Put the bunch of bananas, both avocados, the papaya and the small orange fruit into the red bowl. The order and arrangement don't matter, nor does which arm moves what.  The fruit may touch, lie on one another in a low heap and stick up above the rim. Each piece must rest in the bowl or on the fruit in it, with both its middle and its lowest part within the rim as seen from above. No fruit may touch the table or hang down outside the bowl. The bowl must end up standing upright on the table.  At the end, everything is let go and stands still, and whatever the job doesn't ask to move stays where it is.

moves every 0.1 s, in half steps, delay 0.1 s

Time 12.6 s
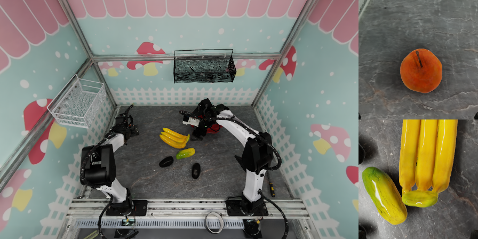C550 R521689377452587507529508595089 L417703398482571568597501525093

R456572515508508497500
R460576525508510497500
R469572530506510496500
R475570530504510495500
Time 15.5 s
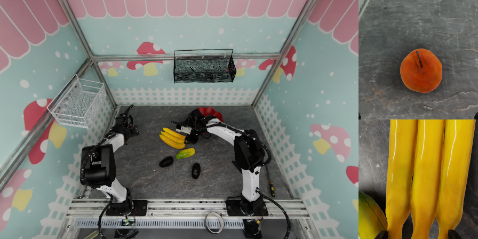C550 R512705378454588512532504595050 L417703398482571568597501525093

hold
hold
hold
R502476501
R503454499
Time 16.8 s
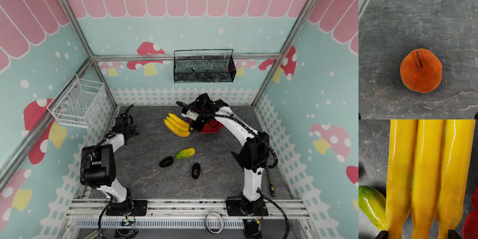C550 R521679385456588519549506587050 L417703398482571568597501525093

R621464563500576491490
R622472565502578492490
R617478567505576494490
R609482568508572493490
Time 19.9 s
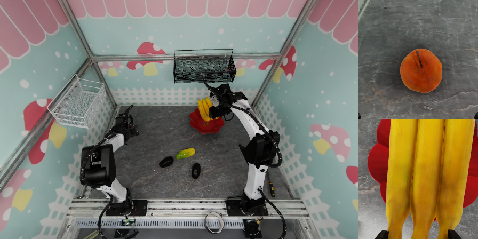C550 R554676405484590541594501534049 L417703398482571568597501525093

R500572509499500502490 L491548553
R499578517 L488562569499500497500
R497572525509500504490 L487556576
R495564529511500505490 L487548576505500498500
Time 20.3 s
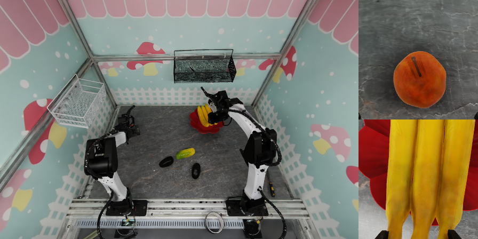C550 R555690403485592536594502534049 L416711404482573565597501525093

R495548529511500505490 L488534565507500499500
R496540527511500505490 L488528554507500499500
R496526522506500505490 L489516534505500498494
R500516515 L491508524505500498494
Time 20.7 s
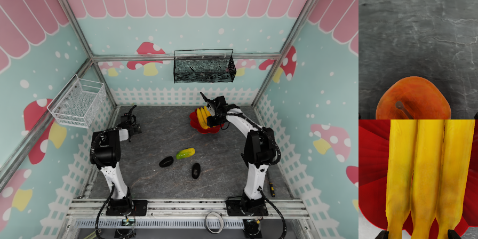C550 R554698405484591539594501534049 L415718412482573566597501525092

R499508513 L491502515
R500504509 L491502514
R499504506 L492506512
R500504504 L493506510
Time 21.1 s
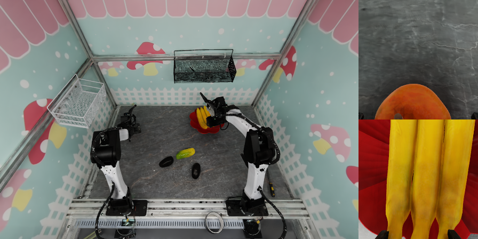C550 R554699407484590541594501534049 L415718413482572567597501525088

R498504504501498503514 L496506509501500498493
R499504502501498503514 L497504505500500500493
R502502501500500500513
R503504497
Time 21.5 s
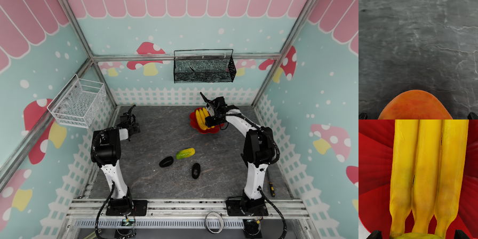C550 R553699408482589541594503535062 L414718414483572568597500525081

R504506495
R504506495
R504506495 L500502500500500500493
R504504495 L500502500500500500493
R503504495
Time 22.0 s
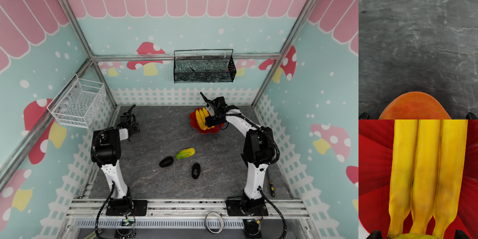C550 R553699408482589542594503535062 L414718414483571568597500525077

R503504495
hold
hold
R505480489 L501500498500500500460
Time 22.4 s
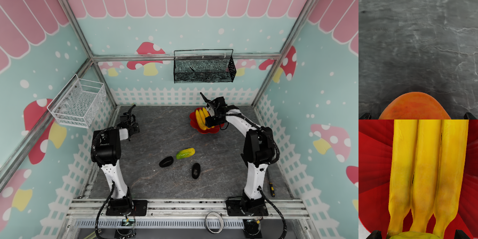C550 R553700407482590541594503535062 L414718414483571568597500525075

R509458480 L501500498500500500460
R514414469 L501500498498500499460
R518368462 L501500498498500499460
R517320459512498503500 L502472496500500500460
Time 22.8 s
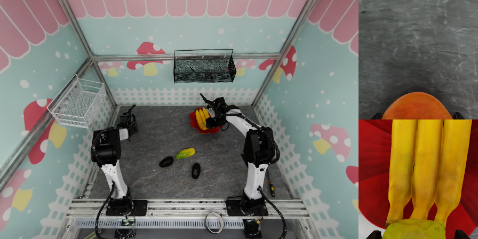C550 R555699403484592535594504534062 L414718414483571568597500525056

R517298453514498502500 L501446494500500500460
R519330421511498501522 L519398493498504499490
R524376390503498499522 L535352492500508500490
R522424385496498498512 L585352497504520500490
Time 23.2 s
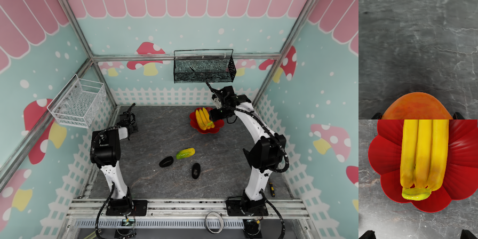C550 R557673398482589542594503534078 L414713414483572567597500525056

R519450403 L631382492500530500490
R510474441 L668442485494538499490
R506486468 L676480482487542500490
R503490484 L669484483488540501490
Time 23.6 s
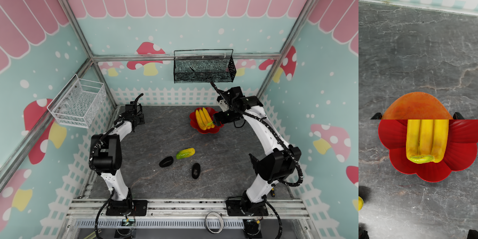C550 R560666385483590540594503534084 L434695417494569572600499509056

R502486490 L663474492493540501490
R500486491 L665476497495540502490
R500484491506498501500 L665490495492542503490
R501484494506498501500 L664500492491542505490
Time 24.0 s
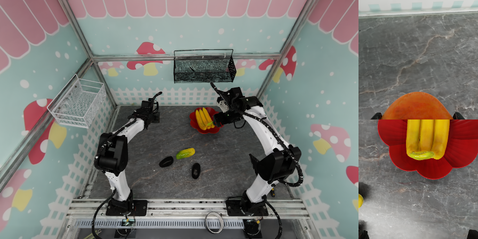C550 R560667384483591538594504534084 L462689418510569572599499487056

R502482496506498501500 L664498492491542505490
R499486502 L663494492491542505490
R498494504 L664490492494544504490
R498498504 L663494492493544506490
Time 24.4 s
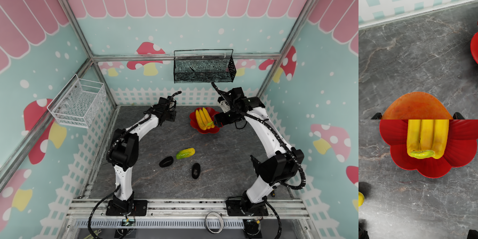C550 R560665383482590540594503534084 L490687421526569568594499465056

R500498504 L662500489491544505490
R500498504 L654518486490548507490
R500498504 L647534482490550508490
R498498504 L608554477490546508490
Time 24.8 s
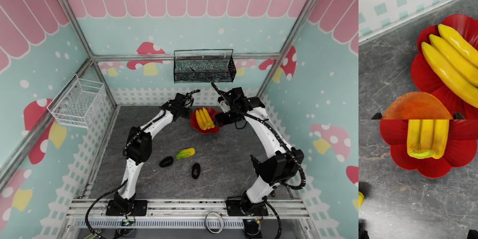C550 R560665383482590540594503535084 L518684424541567562583500445056

R498498504 L573568476490540508490
L530554472490526508490
L513528482493516506490
L507502485497510503490
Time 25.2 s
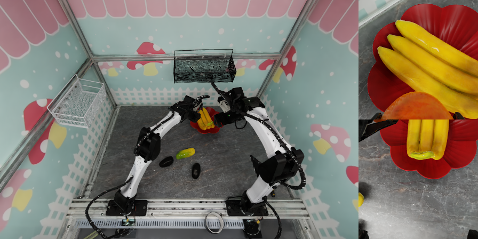C550 R560665384482590540594503535084 L530693422549571551573500431056

L505494489499506502490
L502498490
L502500490
L502500490
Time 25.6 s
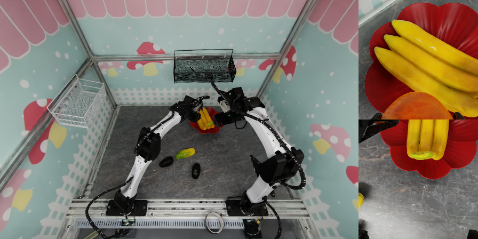C550 R560665384482590540594503535084 L531693422550571550571500430056

L502498492
L502498496
L501496498
L501494498
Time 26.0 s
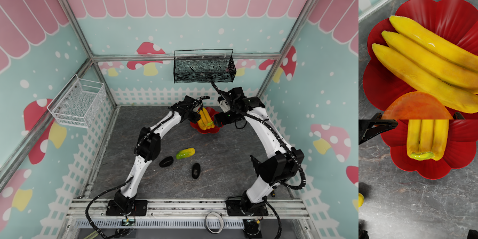C550 R560665384482590541594503535084 L530694421549572549570500429056

L502494501
L500496500
L499496502
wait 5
L505518504
L507540510
L509566513
L510592516
L509600515
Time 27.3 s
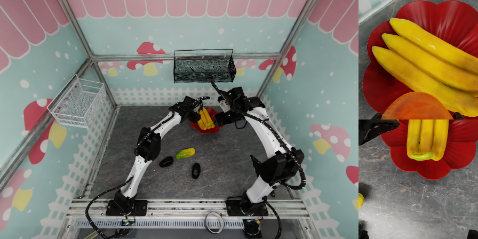C550 R560665384482590541594503535084 L531695422550571550570500429056

L508594512
R489508495500488500500 L505564509
R476514491501474503500 L506536507
R456526482503452503500 L506522507502500496514
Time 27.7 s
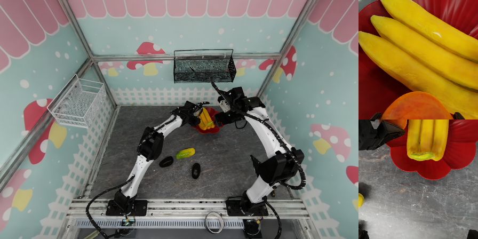C550 R560665384482589541593502536084 L532706423549572549570500429056

R436540471502432505500 L503522503501500498514
R421550461503416508500 L501526503500500500513
R414546458506406511500 L500526500
R410550456508402512500 L498498499
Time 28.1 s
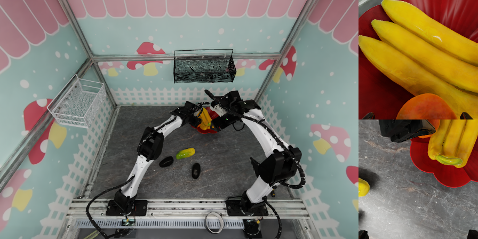C550 R553671381470589534580504561084 L532706423550571550570500429069

R408556455509400515500 L495472496
R407572453505398513500 L475432486497498501500
R409586454503398512500 L456394480497494501500
R411594450501398512500 L416388468500490500500
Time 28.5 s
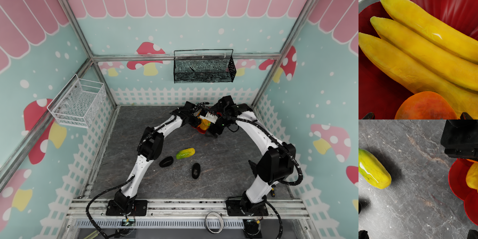C550 R541679377454587520545503589084 L532706422550572548570500429069

R413596444502400514500 L375384460503482497500
R418594444502404514500 L345402459506478496516
R425594443500408515500 L343416472510476493516
R440580448499422513500 L356430477511476494508
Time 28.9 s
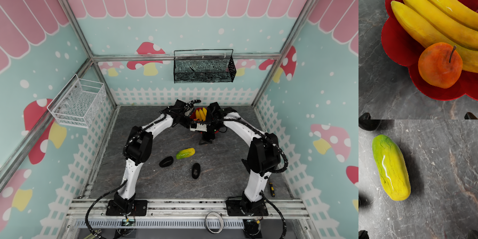C550 R529693372448585498500502600084 L513697414544575549575499434080

R453560454497438512500 L370440475511478494500
R468526463499458513500 L401444481511484494500
R480502473497474512500 L423444486511488494500
R488496474493486510500 L458450496511494494500
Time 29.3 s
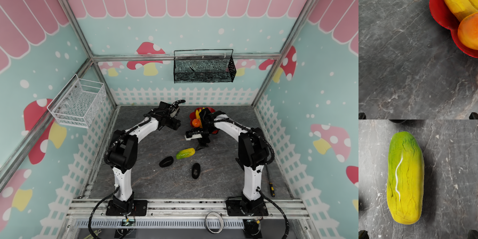C550 R523703369448584486472499596084 L492693409539575554582499443084

R492496474490492507500 L481460498511498496500
R494502471489494506500 L494466499508500497500
R494502471487494505500 L496468498507500499500
R495504473488496503500 L496466498507500499500
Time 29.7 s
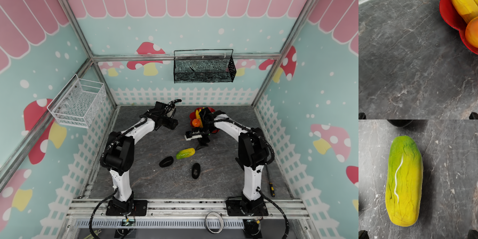C550 R522702369447583485469497595084 L488691409538573556584499445084

R498506477488498501500 L496468498507500499500
R499506484491498500500 L496470498505500498500
R502506490 L496478498
R503506493 L498490499
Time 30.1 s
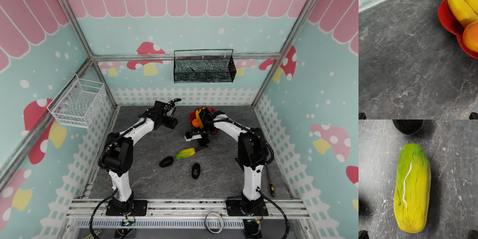C550 R522702366445582481467500594084 L488688409539571558583499445084

R503504497
L498504499
L498504499
L498504499
L498504499
L498504499
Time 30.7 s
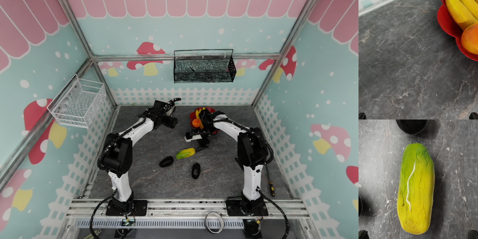C550 R522703366446581479467502594084 L488687409539571559583500445084

hold
hold
hold
hold
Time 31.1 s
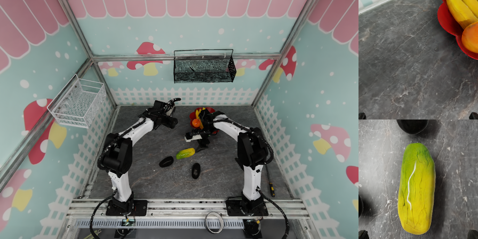C550 R522703366446581479467502594084 L488687408539571558583499445084

hold
R488514497
R476530491503502499500
R459552483
R444562483504504500500
R442562493506506501500
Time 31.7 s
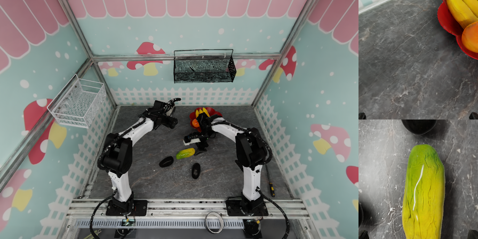C550 R519709362447582477465503594084 L488687408539571558583499445084

R446562503508508502500
R457556511507508499500
R465546513507508499500
R477528516507508499495
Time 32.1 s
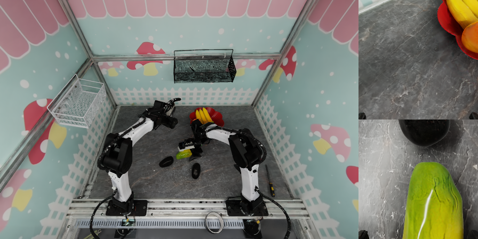C550 R512718358446581477465503594084 L488687408539571558583499445084

R486514516507506499495
R492508516505506498500
R496506514503504497500
R498508510503504497500
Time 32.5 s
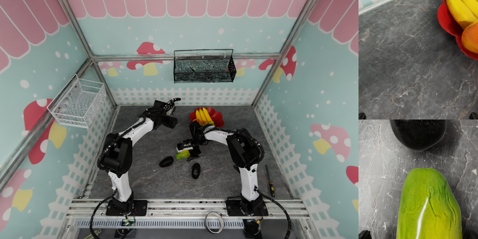C550 R510720359445581479466502594080 L488687409539571558583499445084

R498508510502504496500
R498506510503504497494
R497504505502502496494
R497500505
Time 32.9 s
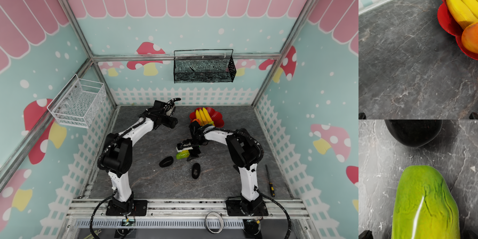C550 R510721360446582480468502595076 L488687409539571558583499445084

R497498503
R498496504
R497494503
R497492503501500503493
